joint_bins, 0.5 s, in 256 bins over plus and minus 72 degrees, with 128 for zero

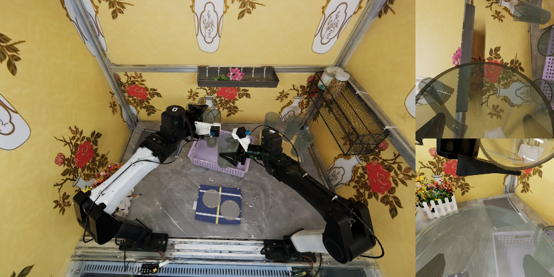R joints 24 80 58 5 -48 -11, 317 -27 291, 28 94 -20, 96 -29 -3, 80. L joints -32 82 82 -14 3 79, 395 59 389, 80 -55 -24, -31 -3 -95, 79. Camera -120 16 883, 63 4 -78, 6 -100 -1

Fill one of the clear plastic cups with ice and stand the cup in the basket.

128 128 128 128 127 128 224 128 128 128 128 128 128 189
